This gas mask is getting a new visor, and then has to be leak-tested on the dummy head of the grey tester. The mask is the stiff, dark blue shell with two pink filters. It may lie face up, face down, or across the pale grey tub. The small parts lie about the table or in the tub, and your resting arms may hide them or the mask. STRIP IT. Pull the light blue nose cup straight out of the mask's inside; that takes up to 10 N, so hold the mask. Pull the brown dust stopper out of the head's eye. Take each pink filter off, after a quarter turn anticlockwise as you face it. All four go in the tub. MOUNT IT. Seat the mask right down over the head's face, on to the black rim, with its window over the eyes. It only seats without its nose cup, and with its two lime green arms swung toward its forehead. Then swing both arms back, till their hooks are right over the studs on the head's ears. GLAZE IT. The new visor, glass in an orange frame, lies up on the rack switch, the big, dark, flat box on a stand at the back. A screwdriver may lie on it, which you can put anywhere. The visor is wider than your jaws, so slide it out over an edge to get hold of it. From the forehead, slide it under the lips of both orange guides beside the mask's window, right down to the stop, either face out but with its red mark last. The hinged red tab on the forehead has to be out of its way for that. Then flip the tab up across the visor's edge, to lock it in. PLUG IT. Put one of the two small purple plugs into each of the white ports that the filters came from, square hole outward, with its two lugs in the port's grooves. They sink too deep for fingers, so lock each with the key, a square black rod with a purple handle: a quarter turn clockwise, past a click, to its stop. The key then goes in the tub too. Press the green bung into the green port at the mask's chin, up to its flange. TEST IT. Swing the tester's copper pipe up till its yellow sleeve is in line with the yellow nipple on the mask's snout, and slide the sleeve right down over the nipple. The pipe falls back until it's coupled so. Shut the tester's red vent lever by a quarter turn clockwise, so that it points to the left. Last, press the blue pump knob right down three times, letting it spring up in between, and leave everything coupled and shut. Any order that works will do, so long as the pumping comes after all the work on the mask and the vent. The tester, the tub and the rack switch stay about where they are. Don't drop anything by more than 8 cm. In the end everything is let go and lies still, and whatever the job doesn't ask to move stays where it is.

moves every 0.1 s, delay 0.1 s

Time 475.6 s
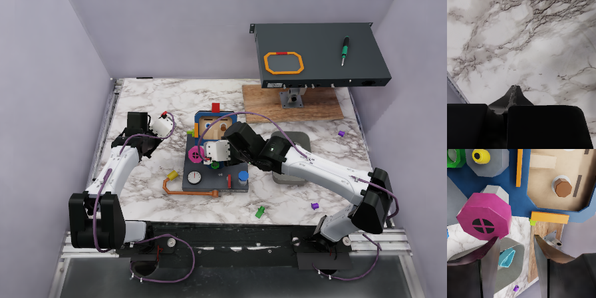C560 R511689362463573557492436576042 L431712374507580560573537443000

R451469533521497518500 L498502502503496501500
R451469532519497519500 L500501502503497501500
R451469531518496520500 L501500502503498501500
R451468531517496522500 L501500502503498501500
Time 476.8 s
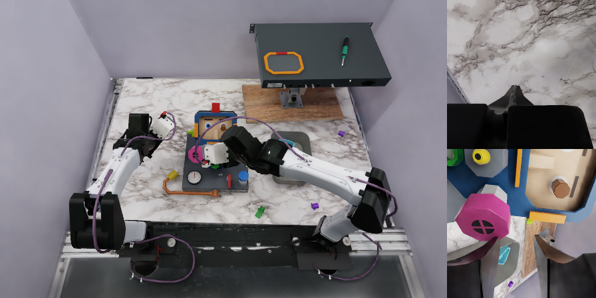C560 R511689362466572561489433573042 L430712375503578563575539447000

R452466531517496522500
R452466531517496522500
R500500500500500500500 L500500500
R500500500
R498501502
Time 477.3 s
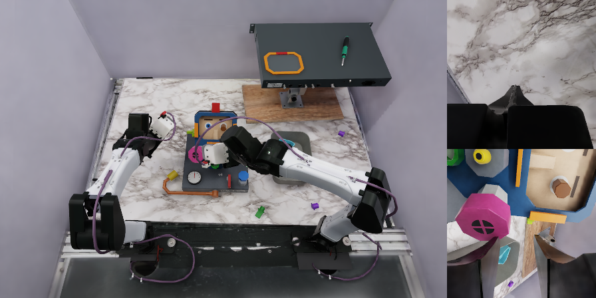C560 R512691361468574559487435575042 L430712375503577563575540447000

R490490508504499505500
R479476516509499511500
R476472518511499513500
R475471519511499514500
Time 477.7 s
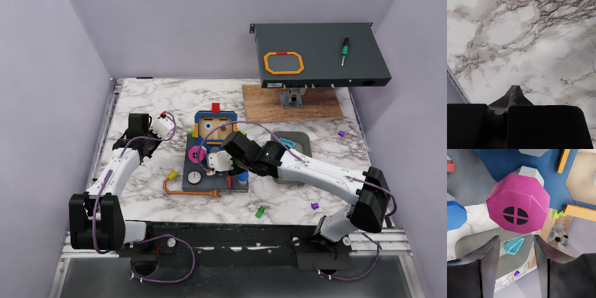C560 R517697357475581553482442580042 L430712375503577563575540447000

R475471519511499514500
R483470508510505518534
R493470497509511523534
R500471488508517526525
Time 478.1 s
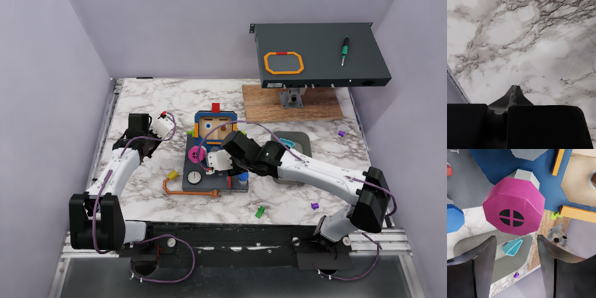C560 R516696358474580555484441579062 L430712375503577563575540447000

R506474483506521527500
R501479485504522527500
R498484489503523527500
R495488493502524526500
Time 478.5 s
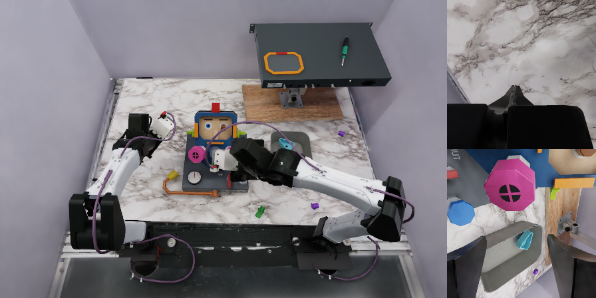C560 R519690351470573561507438578075 L430712374503578563575539447000

R492488496502524526500
R485485501502525527500
R482485504502525528500
R475483509502525528500
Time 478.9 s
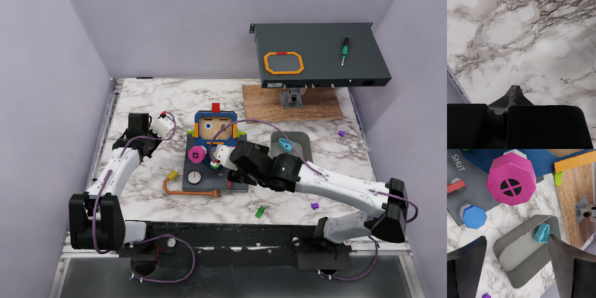C560 R520691348472570565532443576075 L430712375503578563575540447000

R470483513503524527500
R470481514504519524500
R471481514505515521500
R474481514505512519500
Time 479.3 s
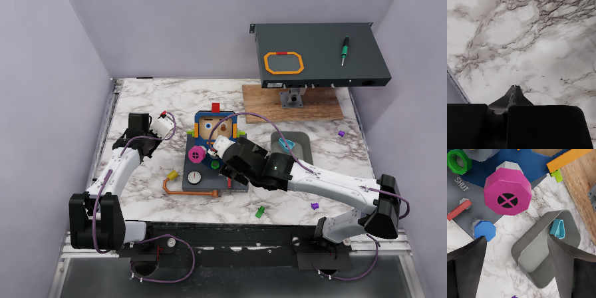C560 R516691349476569569553450569075 L430712375503578563575539447000

R473480515506510518500
R474481514506509517500
R476482514506509516500
R476481514506509516500
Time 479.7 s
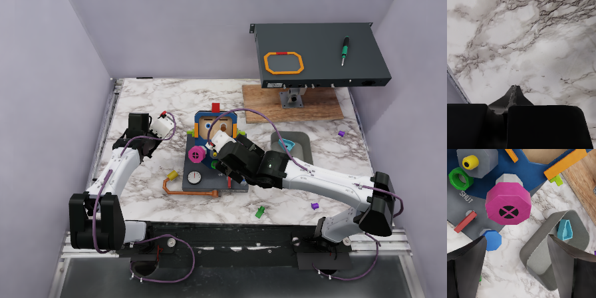C560 R513691350476567570561454565075 L430712375503578563575539447000

R475480514506508516500
R478481513506507514500
R481481512506506513500
R483482511507504512500
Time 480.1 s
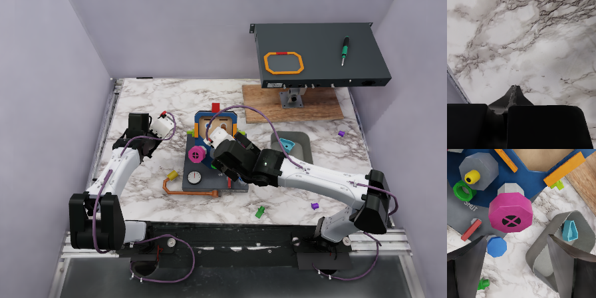C560 R511690352477567571566457562075 L430712375503578563575539447000

R485482510507504511500
R485483510507503510500
R486483510507503510500
R486484509506502509500
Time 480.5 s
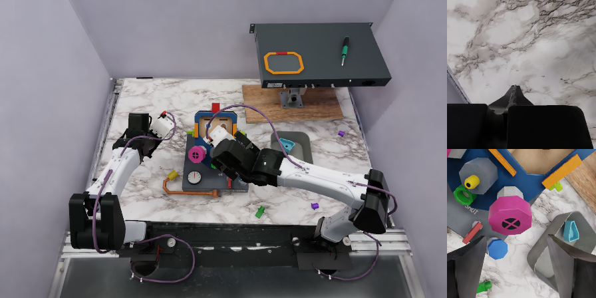C560 R510690352477565572568458560075 L430712375503578563575539447000

R487487507505502508500
R490490504503501506500
R493495502502500504500
R496499500
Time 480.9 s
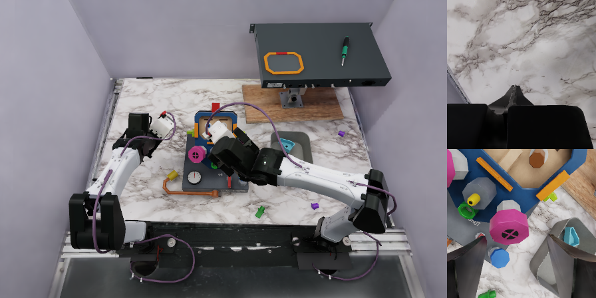C560 R507686354474560576572460557075 L430712375503578563575539447000

hold
R501502499
R502503499
R502503499
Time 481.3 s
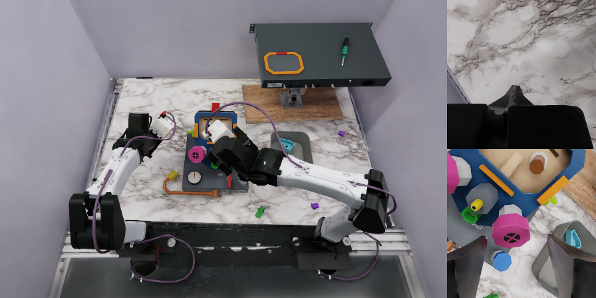C560 R506685355473559576573461556075 L430712375503578563575539447000

R502503499
R502503499
R502503499
R502503499
R502503499
R509496493495497497500
R516490487491495496500
R516497486490494496500
R513500488492495498500
R511505493495497500500
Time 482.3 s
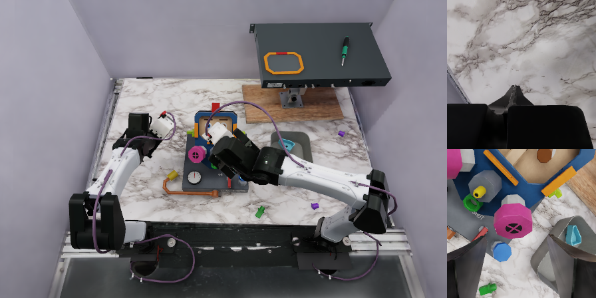C560 R508686352472564571569462561075 L430712375503578563575539447000

R510511495496498499500
R509515496497498498500
R506512497497498499500
R504507499
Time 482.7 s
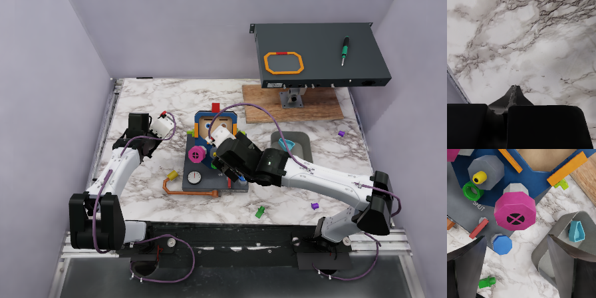C560 R510690350473568568567463564075 L430712375503578563575539447000

R503504500499499503500
R503504500500499503500
R503502500500499503500
R501499501500499503500
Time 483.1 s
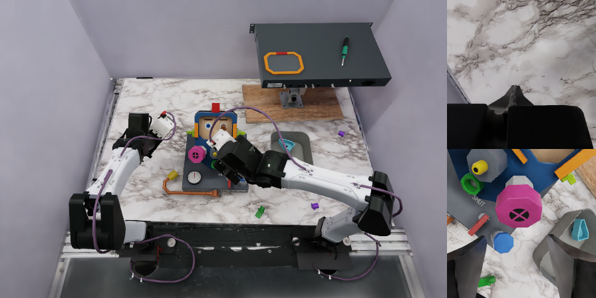C560 R511693349473569567566463565075 L430712375503578563575539447000

R500496502500499503500
R500495502
R501496502
R501496502
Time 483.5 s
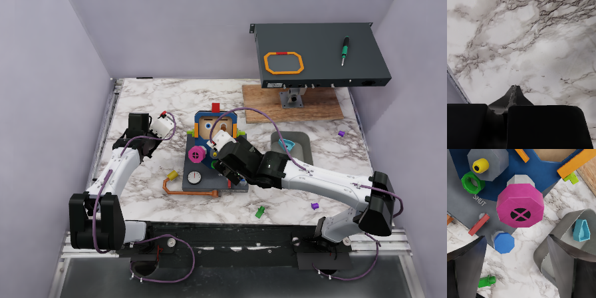C560 R511694349472569566566464566075 L430712375503578563575539447000

R501496502
R501497501
hold
hold
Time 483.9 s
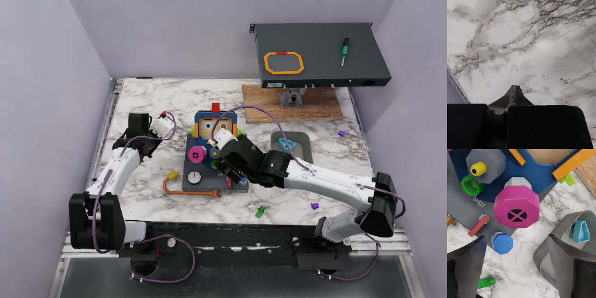C560 R512692350471569567567465566075 L430712375503578563575539447000

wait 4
R496503505501499499500
R493506511503497498500
R491509514503497498500
R490513515502497498500
